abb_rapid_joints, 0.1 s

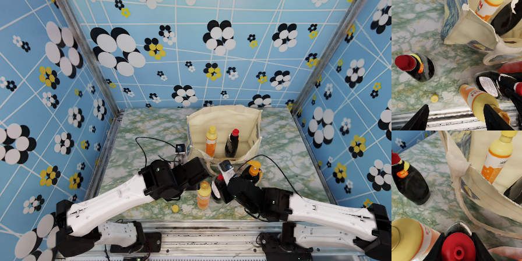R joints 70 62 46 -25 29 23, 190 -36 201, 68 45 -57, 54 -84 -2, 31. L joints -66 72 81 -76 -26 -61, 176 98 260, 53 -13 -84, -3 -99 13, 67. Camera -112 63 898, 62 0 -79, 0 -100 0
T_ROB_R: MoveAbsJ [69.8,62.0,46.3,-24.7,28.8,23.3], vmax, fine, tool0;
T_ROB_R: g_MoveTo 31.3;
T_ROB_L: MoveAbsJ [-66.1,72.3,81.4,-76.3,-26.1,-61.0], vmax, fine, tool0;
T_ROB_L: g_MoveTo 67.2;

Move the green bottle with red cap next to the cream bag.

T_ROB_R: MoveAbsJ [69.4,62.6,44.6,-24.6,31.0,24.4], vmax, fine, tool0;
T_ROB_R: g_MoveTo 0.0;
T_ROB_L: MoveAbsJ [-70.2,69.3,73.9,-75.1,-43.2,-71.3], vmax, fine, tool0;
T_ROB_L: g_MoveTo 67.7;
